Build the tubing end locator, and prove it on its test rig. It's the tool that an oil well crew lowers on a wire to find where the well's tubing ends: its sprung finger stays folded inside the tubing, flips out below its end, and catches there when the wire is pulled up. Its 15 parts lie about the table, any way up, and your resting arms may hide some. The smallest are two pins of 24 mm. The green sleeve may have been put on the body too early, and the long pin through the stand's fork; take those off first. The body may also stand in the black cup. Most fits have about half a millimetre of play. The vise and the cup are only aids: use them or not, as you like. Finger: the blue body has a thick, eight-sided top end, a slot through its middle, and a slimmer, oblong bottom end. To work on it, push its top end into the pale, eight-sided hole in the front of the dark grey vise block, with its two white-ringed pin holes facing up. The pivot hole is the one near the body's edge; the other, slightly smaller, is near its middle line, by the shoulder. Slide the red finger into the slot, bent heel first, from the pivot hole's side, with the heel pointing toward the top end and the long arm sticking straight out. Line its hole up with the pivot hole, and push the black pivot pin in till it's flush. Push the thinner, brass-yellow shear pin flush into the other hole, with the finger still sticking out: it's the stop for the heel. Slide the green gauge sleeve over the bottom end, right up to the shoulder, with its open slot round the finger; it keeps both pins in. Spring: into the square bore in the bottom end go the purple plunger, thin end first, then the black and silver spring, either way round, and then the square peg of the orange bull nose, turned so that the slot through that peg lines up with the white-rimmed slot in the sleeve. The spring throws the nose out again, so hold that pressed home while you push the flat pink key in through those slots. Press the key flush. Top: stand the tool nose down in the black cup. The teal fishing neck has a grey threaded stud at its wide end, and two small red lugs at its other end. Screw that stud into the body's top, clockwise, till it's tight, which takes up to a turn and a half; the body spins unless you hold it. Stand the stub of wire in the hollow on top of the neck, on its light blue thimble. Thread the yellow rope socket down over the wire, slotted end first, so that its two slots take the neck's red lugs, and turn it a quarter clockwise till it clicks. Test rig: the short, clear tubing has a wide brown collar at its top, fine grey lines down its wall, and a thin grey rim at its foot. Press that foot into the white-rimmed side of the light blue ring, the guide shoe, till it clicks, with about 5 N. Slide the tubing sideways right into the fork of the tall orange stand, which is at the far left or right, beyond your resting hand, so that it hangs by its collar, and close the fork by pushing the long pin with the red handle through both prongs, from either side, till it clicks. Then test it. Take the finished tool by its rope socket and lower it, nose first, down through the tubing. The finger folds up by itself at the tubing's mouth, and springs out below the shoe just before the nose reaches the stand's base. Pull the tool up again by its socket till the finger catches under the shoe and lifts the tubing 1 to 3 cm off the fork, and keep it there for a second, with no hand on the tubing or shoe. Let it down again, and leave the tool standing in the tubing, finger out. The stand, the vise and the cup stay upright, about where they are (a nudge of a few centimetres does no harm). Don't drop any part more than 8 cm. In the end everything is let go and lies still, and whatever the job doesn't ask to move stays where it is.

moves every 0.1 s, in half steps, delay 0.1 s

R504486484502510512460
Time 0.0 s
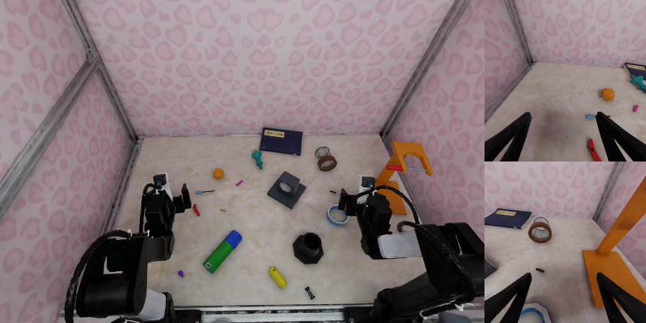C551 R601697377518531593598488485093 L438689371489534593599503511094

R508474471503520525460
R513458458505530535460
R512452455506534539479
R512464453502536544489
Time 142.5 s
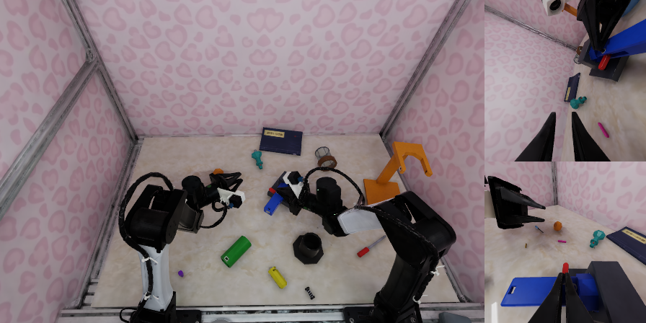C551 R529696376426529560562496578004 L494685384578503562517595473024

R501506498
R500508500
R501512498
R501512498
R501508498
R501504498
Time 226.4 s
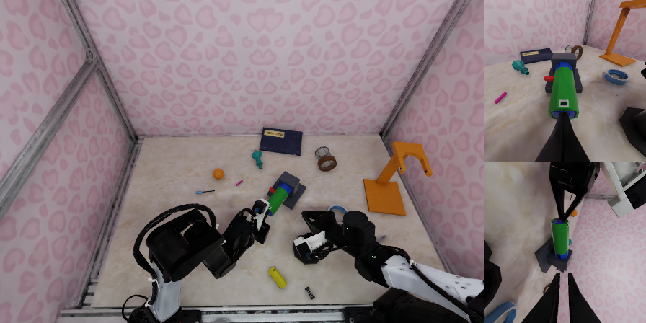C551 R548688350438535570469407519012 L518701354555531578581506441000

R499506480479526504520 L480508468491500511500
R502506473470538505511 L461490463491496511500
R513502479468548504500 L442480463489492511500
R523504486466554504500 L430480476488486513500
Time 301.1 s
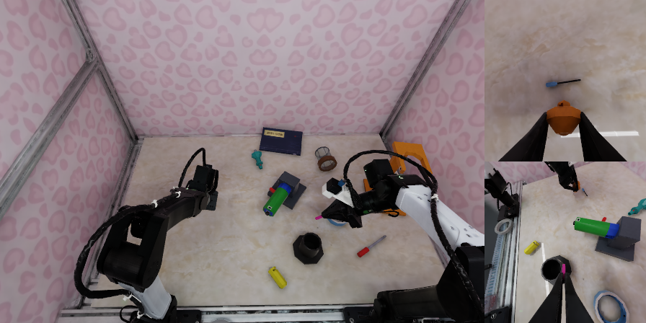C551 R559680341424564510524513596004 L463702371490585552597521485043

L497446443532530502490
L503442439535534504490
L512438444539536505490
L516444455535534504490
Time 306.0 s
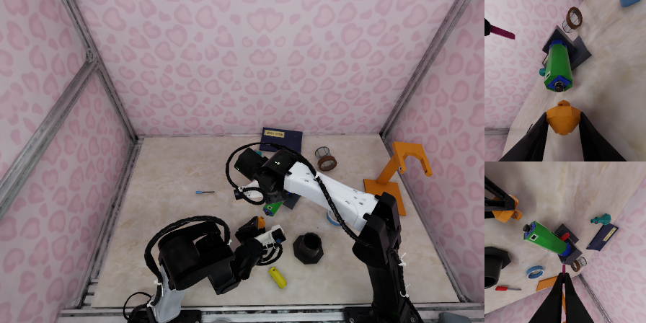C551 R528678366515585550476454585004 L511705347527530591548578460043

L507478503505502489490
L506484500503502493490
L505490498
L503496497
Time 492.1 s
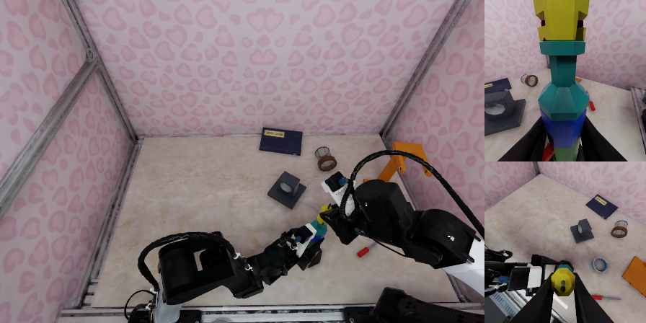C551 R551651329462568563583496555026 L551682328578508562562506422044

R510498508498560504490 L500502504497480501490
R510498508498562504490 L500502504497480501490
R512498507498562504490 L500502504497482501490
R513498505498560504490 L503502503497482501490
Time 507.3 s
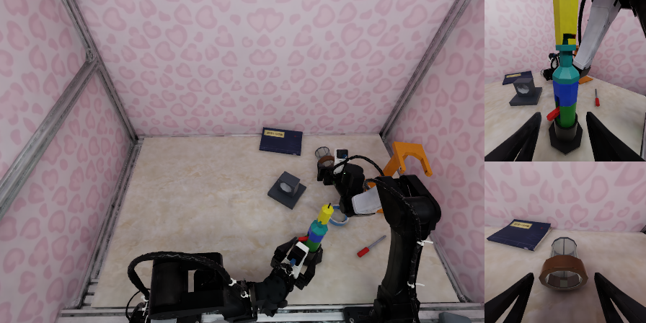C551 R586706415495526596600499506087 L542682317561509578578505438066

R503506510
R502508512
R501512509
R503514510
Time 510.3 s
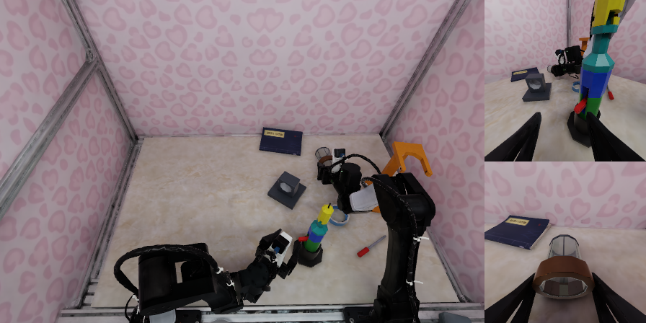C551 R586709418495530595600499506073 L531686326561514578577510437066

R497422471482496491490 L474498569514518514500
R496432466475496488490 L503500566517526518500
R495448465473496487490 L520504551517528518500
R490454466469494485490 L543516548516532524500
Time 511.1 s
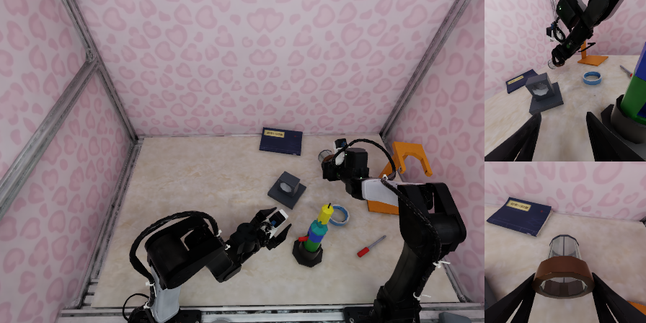C551 R586700409497556583599492509073 L529694347570521568561530427066

R491454458471490486490 L554530542514530523500
R490452455471490486490 L558536539513532522500
R491454447468488487490 L563544532513534522500
R493456448470490488490 L562542529511532520500
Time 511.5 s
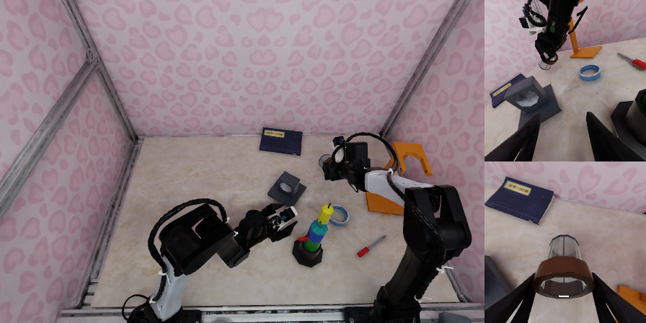C551 R586699404498568573599489513073 L536699354576526560549538422066

R493454437467488486490 L540526518509522515500
R493452426460486486490 L518508509507514509500
R496450414457484485490 L507496505505508504500
R497450406452482485490 L505490509504504500500
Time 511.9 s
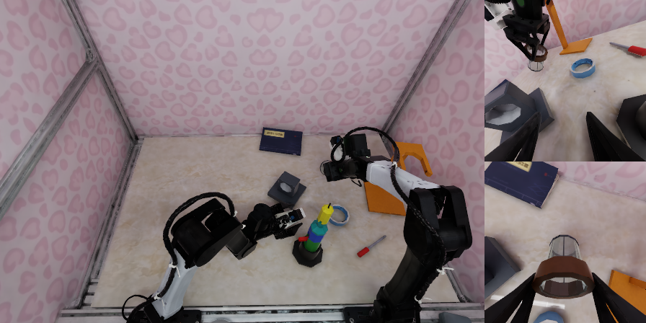C551 R586697398499580560597487519073 L543705357580532551535544417066

R499458396448482483490 L506484513
R500464388444482484490 L505484515505500498500
R502472382441480485490 L503486514
R504482379438480483490 L503490510
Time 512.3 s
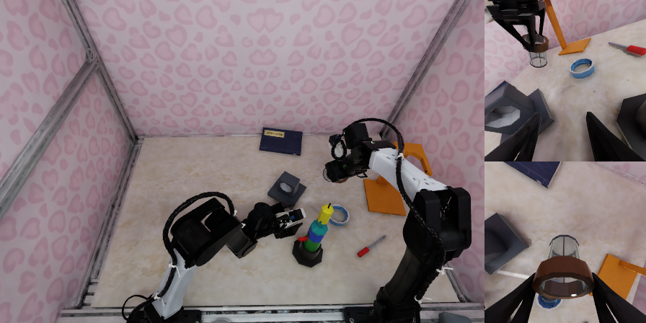C551 R585690388501591541595485529073 L544705357581532550533545417066

R505494375433480484490 L501496503
R506500373431480485490
R508514378432480486490
R508522389436480487490
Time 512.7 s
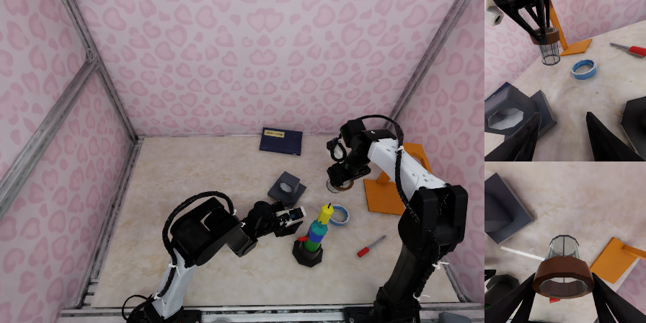C551 R586688376505598519591488539073 L544704358581531550533546418066

R508520406448484490490
R505510413462488493490
R504496422474490496490
R504494422477492497490
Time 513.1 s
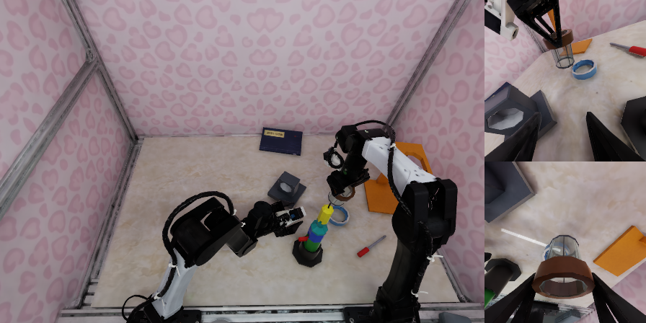C551 R587693369507600503589492545073 L544704358581531550533546418066

R503488424482492497490
R502478432486494498490
R501476444487494499490
R502482453486494498490
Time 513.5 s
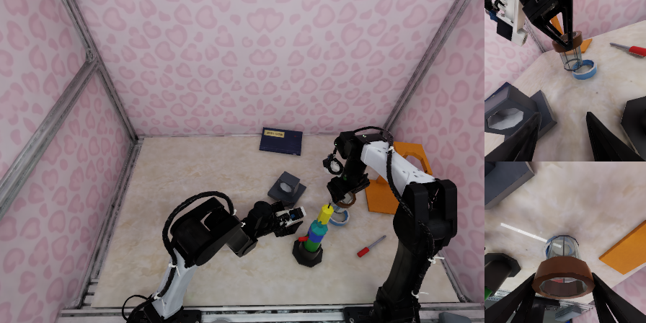C551 R587695365508600498589493546073 L544704358581531550533546418066

R503492456484494498490
R504494454482494497490
R504494454482494497490
R502494453482494497490
R502494453482494497490
R502494453482494497490
R504494454482496497490
R505492457484498498490
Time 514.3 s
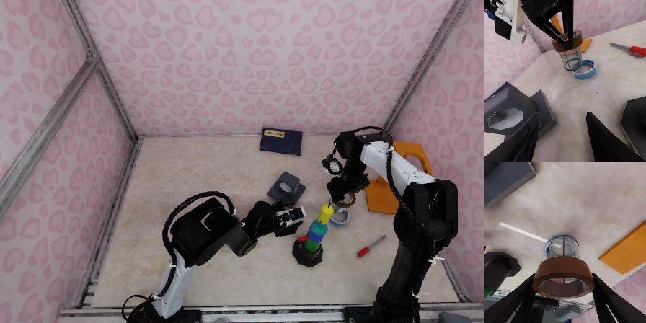C551 R587695364509600498588493547073 L544704358581531550533546418066

R505492465487498499490
R503490476492500499490
R502490486
R500490494
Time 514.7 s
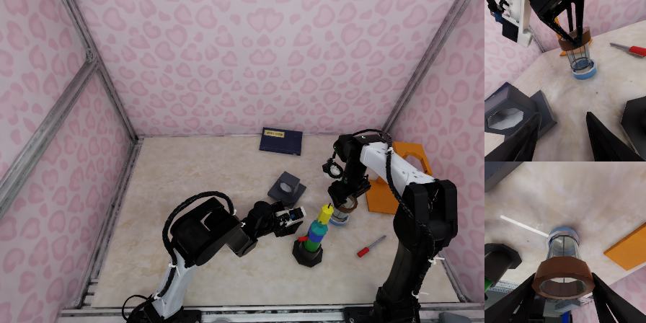C551 R587696359510599491587496548073 L544704358581531550533546418066

R501492498
R500494500
hold
hold
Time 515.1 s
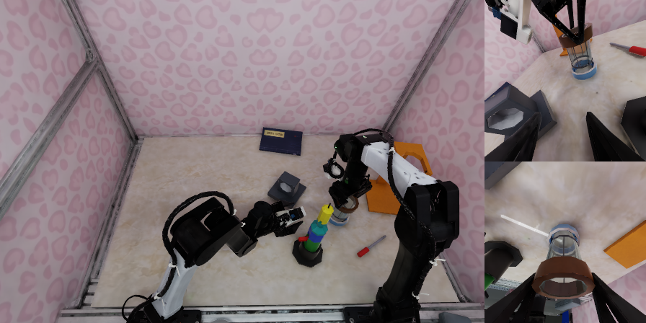C551 R587694359510599492587496549073 L544704358581531550533546418066

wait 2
R499506502498500499490
R497508503
R497512503496500500490
R497514503
R498518506
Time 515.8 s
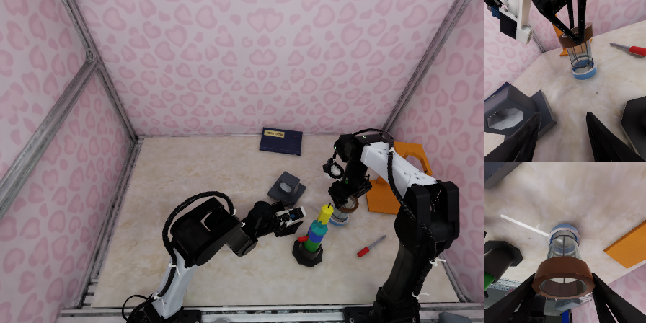C551 R587694359510599492587496549073 L544704358581531550533546418066

R498520506494500500490
R498522506494500500490
R498524506492500499490
R498526506492500499490
R497526507492500499490
R497522507494500500490
R497520507
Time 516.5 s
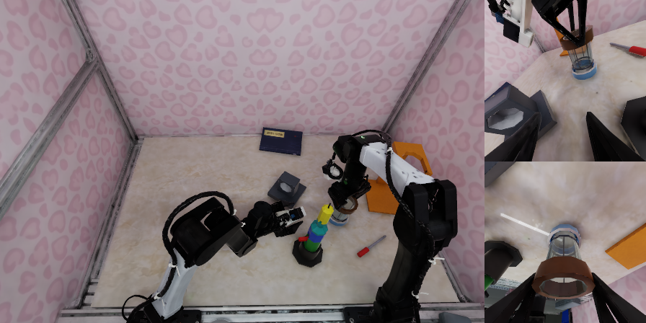C551 R587696358510599490587496549073 L544704358581531550533546418066

R499516508
R499516508
R497516507
R497516507
R499514508
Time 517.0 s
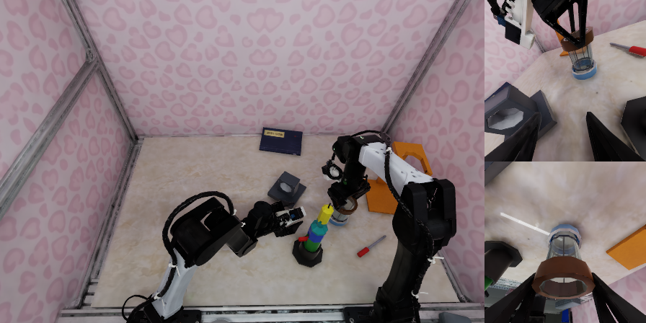C551 R587697358510599489587497549073 L544704358581531550533546418066

R499506508
R498502506
hold
hold
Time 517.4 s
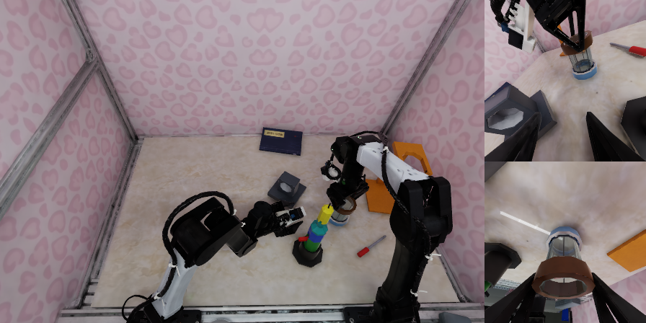C551 R587698359510599487587497549073 L544704358581531550533546418066

hold
R500504500
R502508501
R502512501
R503516499502502501490
R503520499
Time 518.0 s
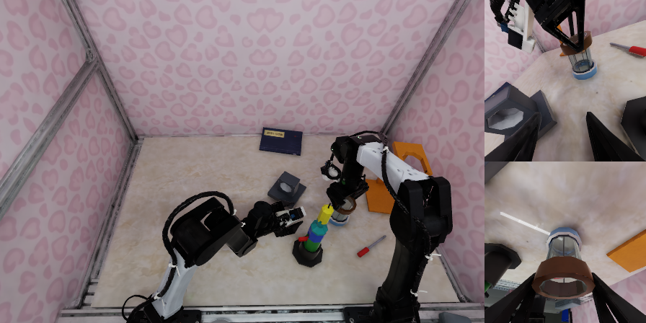C551 R587698359510599488587497549073 L544704358581531550533546418066

R501526498
R500528500499502502490
R500530500
R500524500
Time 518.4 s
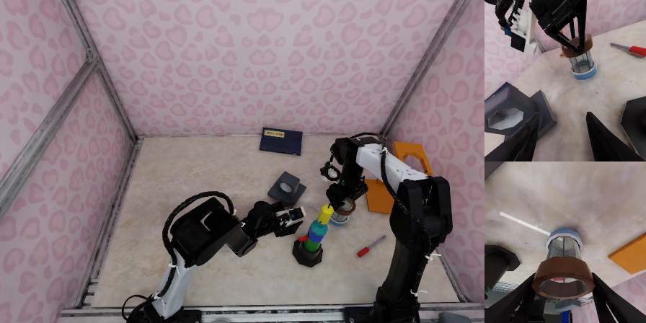C551 R587700359510599488587497549073 L544704358581531550533546418066

R501522498
R502518496
R502518496
R502518496
R502518496
R500518496
R500518496
R500518496
R500518496
R500518496
R500518496
R498518495
R499510497
R502502501500500500490
R502502501500500500518
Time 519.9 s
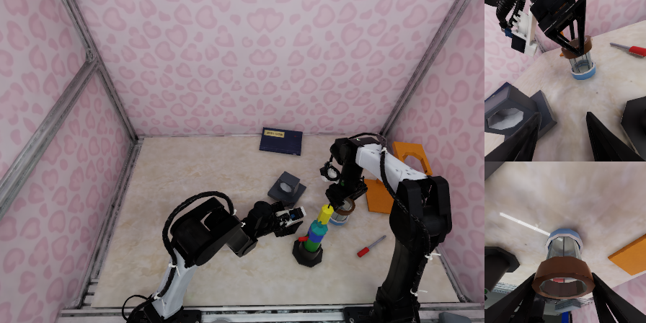C551 R587700360510599488587497549073 L544704358581531550533546418066

R500502500500500500518
R502502501500500500516
hold
R502502496
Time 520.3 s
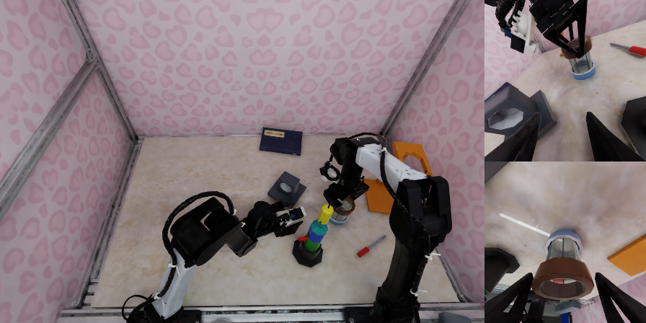C551 R587700360510599489587497549089 L544704358581531550533546418066

R502502496
R502502496
R502502496
R502500496
R502500496
R502500496
R500500496
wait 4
R501496498510500506500
R500494500521500511500
R498486506532500517500
R494466526547498521500
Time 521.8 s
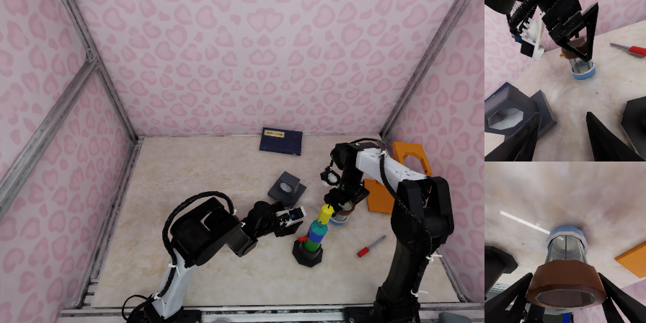C551 R587704356509599487588499548089 L544704358581531550533546418066

R489460537555498524500
R489466539555496524500
R489472539553496524500
R487474542553496524500
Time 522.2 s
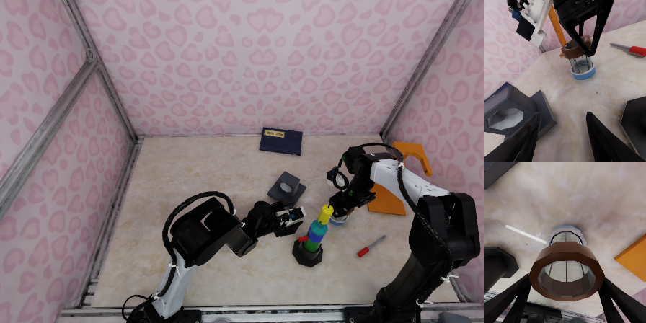C551 R588702356500600505589498546089 L544704358581531550533546418066

R486472544555496524500
R486468546557494523500
R486466546559494524500
R485464548559494524500
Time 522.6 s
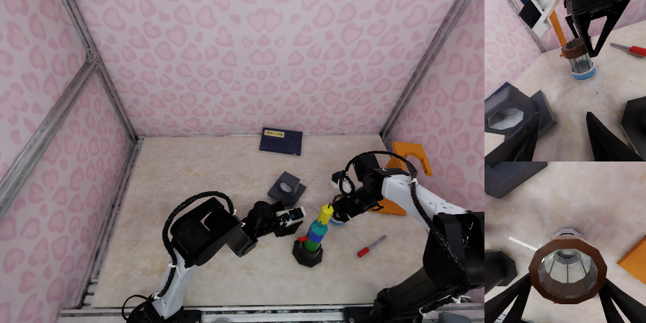C551 R587703355490597521589499545089 L544704358581531550533546418066

R486464550556494523500
R485464552553494519500
R485466552544494514500
R487466549535494510500
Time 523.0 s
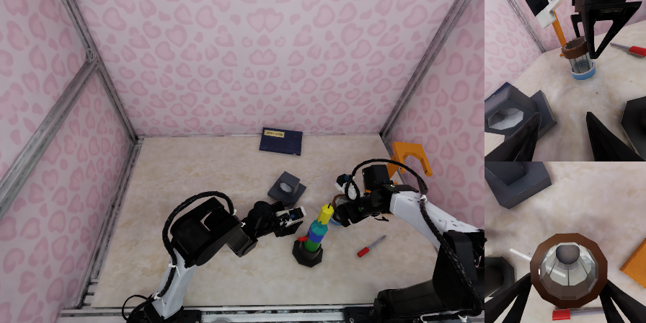C551 R587704355483592534589500545089 L544704358581531550533546418066

R489466547530494506500
R492468542526496504500
R492472536523496503500
R494472532522496505500
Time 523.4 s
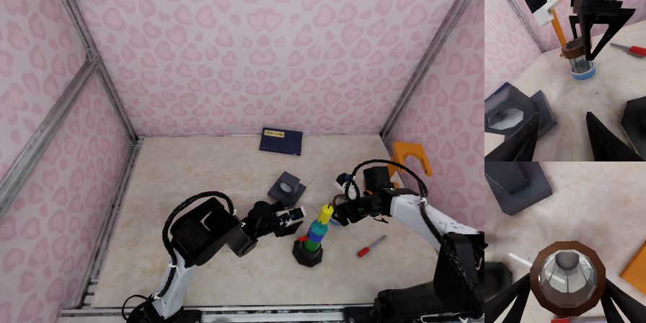C551 R586704358480590540589499545089 L544704358581531550533546418066

R494470532520496504500
R494470530520496504500
R494470530520496504500
R495472528518496503500
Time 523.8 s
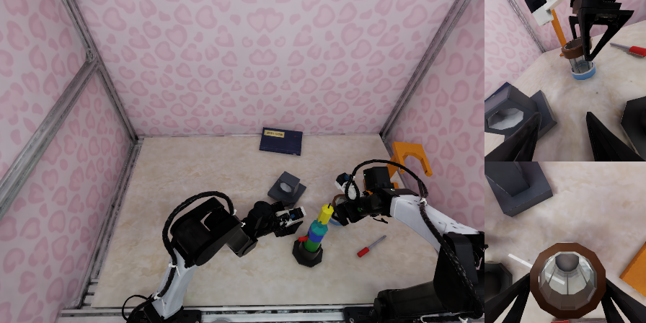C551 R586704359479589541589499546089 L544704358581531550533546418066

R495476522514498502500
R497484514509498499500
R499490508
R500496504
